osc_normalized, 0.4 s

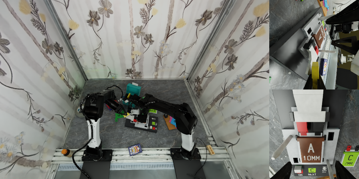R 244 -16 98, 0 1 -100, 98 -21 0, 76. L 277 119 92, -44 -77 -46, -41 -28 87, 10. Camera -130 52 908, 63 -1 -78, -2 -100 0

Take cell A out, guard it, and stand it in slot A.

[-0.010, 0.000, -0.094, 0.000, 0.000, 0.000, -0.61, 0.001, 0.007, -0.085, 0.002, -0.002, 0.005, 0.94]
